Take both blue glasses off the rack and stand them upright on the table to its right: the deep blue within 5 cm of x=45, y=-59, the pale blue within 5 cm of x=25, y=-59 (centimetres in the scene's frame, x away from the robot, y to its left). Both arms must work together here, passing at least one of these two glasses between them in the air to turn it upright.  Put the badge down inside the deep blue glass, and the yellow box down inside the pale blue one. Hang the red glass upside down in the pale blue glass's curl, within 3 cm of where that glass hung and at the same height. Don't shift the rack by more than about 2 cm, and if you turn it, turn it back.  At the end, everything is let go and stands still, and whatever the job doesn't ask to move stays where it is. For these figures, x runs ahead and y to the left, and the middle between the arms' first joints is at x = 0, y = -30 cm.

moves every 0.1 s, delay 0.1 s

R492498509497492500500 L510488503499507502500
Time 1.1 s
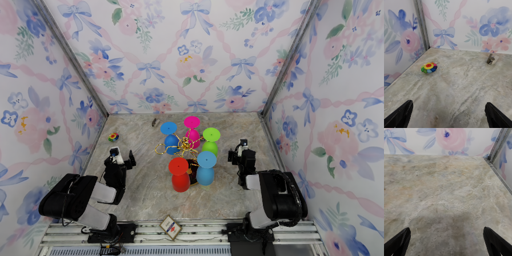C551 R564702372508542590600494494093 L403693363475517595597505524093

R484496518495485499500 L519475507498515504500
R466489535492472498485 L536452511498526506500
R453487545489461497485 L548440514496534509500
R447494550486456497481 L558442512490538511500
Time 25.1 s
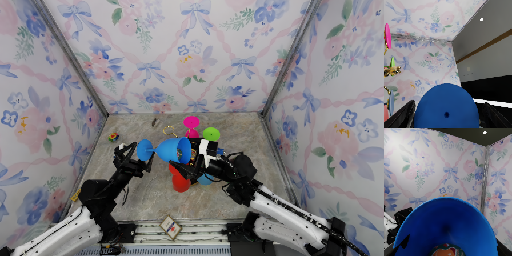C551 R484610315409466525529494596080 L457624326562453563453414481087

hold
hold
R510496496 L496505496
R520491493 L490509491
R531486494501506504490 L487515487
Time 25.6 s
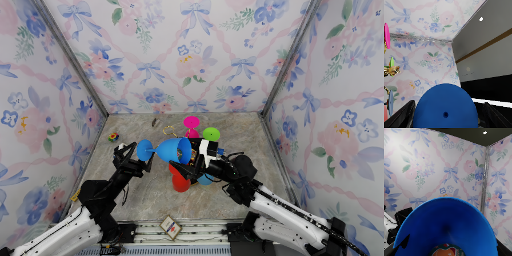C551 R485609315410465524528494596080 L457623325562452562453414480087

R537485498502512506490 L485522486
R538492520498523507490 L493524492499500505500
R540498544493534508490 L502526498499500509500
R544502566489539505490 L514520503502500517500
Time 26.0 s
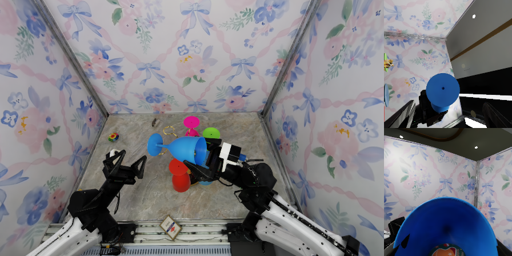C551 R498602313417455532539493592080 L451623318560447560451416476087

R547506578487540502490 L521511503505500522500
R554505580486536498490 L531501506510500529500
R554503575485529497490 L538492508513501533500
R557504565484522496490 L543494508514501537500
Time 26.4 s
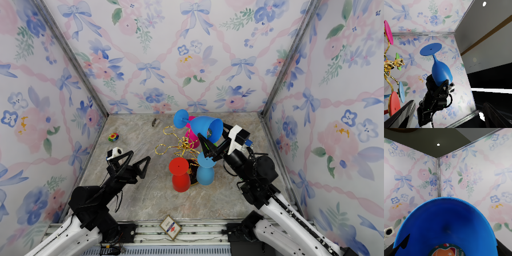C551 R513604336438460567572503569080 L456623319570456556467410470087

R556509556483516496490 L544500505515501540500
R552523548480512495490 L539507497515501541500
R547534544477510494490 L533513493515501542500
R539549540474510493490 L525519490515500543500
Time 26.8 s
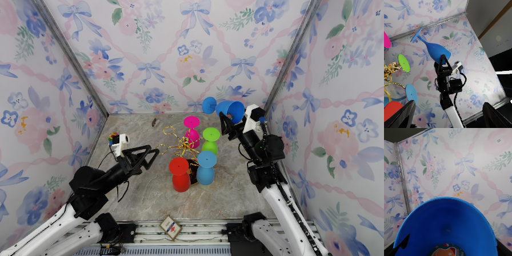C551 R534608357457476587588510546080 L468616319583473549496410456087

R534559537473510492490 L520522489515499544500
R528566533472510490490 L521524494515500544505
R525568532472511487490 L522525500515501544505
R522569532471511485490 L529525508515503545500
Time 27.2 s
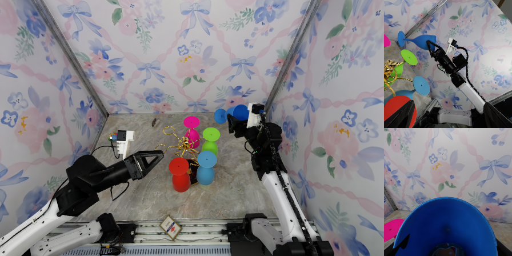C551 R545629371467506594594516532080 L476613314590496542524423441090

R523569531470512484490 L534525511515505545500
R524570531468513484490 L537524513516507544500
R524571530467513484490 L536524512517508543500
R522569524468511485490 L531527510518508542500
